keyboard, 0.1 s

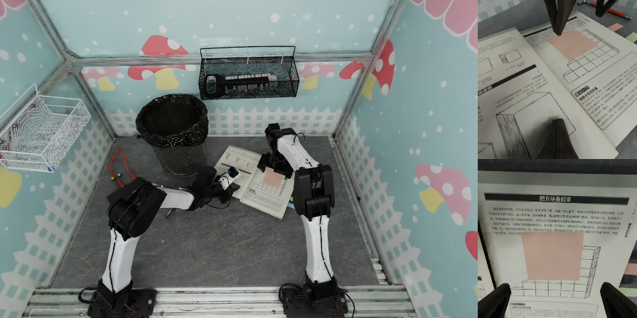R 154 813 575, 4 100 8, 92 0 -40, 89. L -7 846 526, 76 50 42, 49 -1 -87, 0. Camera 882, 0 78 63, 100 0 0

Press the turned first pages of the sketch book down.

L> f1
